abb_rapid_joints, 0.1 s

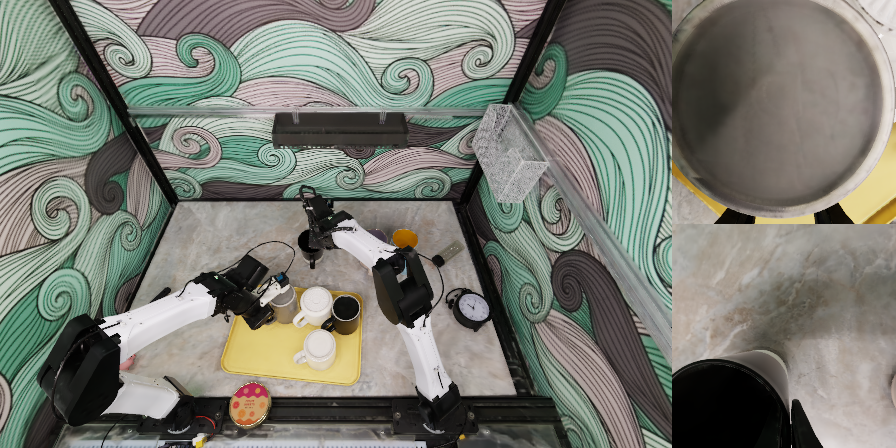R joints 34 129 108 -41 10 33, 474 -30 97, 49 10 -86, 0 -99 -12, 8. L joints -34 82 50 -40 5 13, 236 126 83, 21 -24 -95, -75 -66 0, 40. Camera -133 -67 898, 65 0 -76, 0 -100 0
T_ROB_R: MoveAbsJ [33.5,128.7,107.6,-41.2,10.2,32.6], vmax, fine, tool0;
T_ROB_R: g_MoveTo 7.6;
T_ROB_L: MoveAbsJ [-33.8,81.5,49.7,-40.3,4.8,13.3], vmax, fine, tool0;
T_ROB_L: g_MoveTo 40.0;

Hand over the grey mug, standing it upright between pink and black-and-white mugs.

T_ROB_R: MoveAbsJ [33.5,129.4,107.3,-43.1,10.0,32.5], vmax, fine, tool0;
T_ROB_R: g_MoveTo 0.0;
T_ROB_L: MoveAbsJ [-33.8,81.5,49.7,-40.4,4.9,13.4], vmax, fine, tool0;
T_ROB_L: g_MoveTo 39.6;
